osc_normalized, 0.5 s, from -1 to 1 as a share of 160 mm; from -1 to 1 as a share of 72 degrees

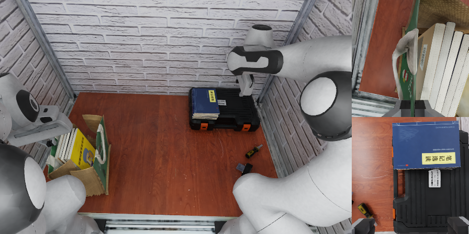R 575 -346 276, 0 0 -100, 100 -1 0, 76. L 269 416 245, -16 -15 -97, 30 -95 10, 4. Camera -115 -40 891, 63 -1 -78, 1 -100 3

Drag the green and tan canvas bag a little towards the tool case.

[0.000, 0.000, 0.000, 0.000, 0.000, 0.000, -0.99, -0.001, -0.001, -0.001, 0.000, 0.004, 0.000, 1.00]
